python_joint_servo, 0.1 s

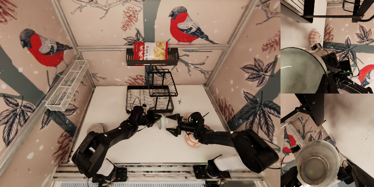R joints 20 82 20 41 -45 104, 269 -77 115, 37 89 -26, -55 -1 -83, 88. L joints -36 83 40 25 33 -81, 284 -14 182, 33 -90 -28, 11 -25 96, 3. Camera -107 112 855, 66 -1 -75, -3 -100 -2
right.servo_j([0.354, 1.431, 0.348, 0.717, -0.786, 1.817])
right.gripper.move(0.088)
left.servo_j([-0.627, 1.456, 0.703, 0.443, 0.576, -1.411])
left.gripper.move(0.003)

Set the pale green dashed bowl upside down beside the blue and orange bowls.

right.servo_j([0.371, 1.456, 0.375, 0.778, -0.767, 1.838])
left.gripper.move(0.000)
